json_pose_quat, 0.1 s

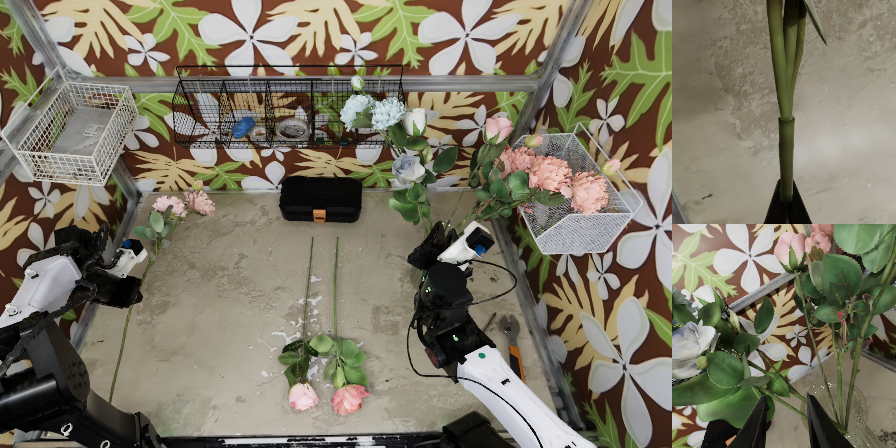R 343 -276 316, 95 -30 0, -26 -84 -47, 30. L 317 395 111, 24 -18 -95, -25 -96 11, 1. Camera -97 -56 899, 62 -1 -78, -2 -100 0
{"right": {"position": [0.343, -0.276, 0.316], "rotation": [0.066, -0.652, 0.274, -0.704], "gripper": 0.030}, "left": {"position": [0.317, 0.395, 0.111], "rotation": [0.073, 0.981, -0.117, 0.133], "gripper": 0.001}}

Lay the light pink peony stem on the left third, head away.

{"right": {"position": [0.352, -0.336, 0.305], "rotation": [-0.046, -0.627, 0.399, -0.668]}, "left": {"position": [0.326, 0.455, 0.059], "rotation": [-0.025, 0.998, -0.015, 0.063], "gripper": 0.000}}
